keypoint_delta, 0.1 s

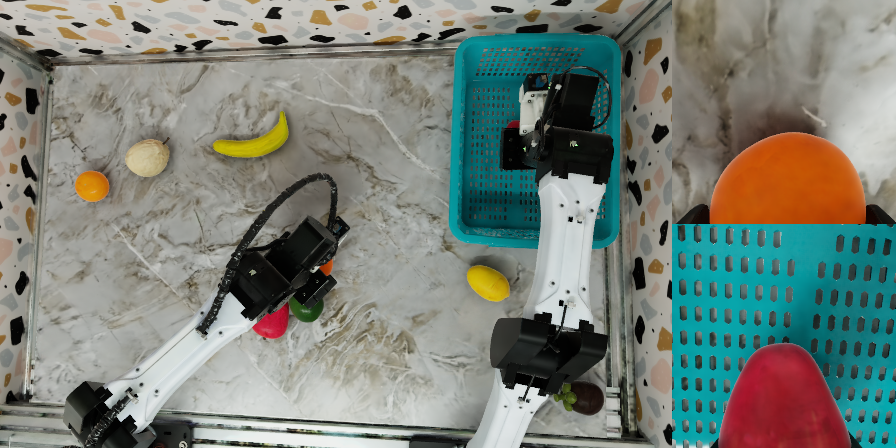R 231 809 195, -1 96 28, 100 1 1, 49. L -147 816 -15, 10 99 8, 70 -1 -72, 80. Camera 854, -12 99 7, 99 12 0

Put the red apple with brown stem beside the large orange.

R500442488511497508489495512 L479446500513498489497499513
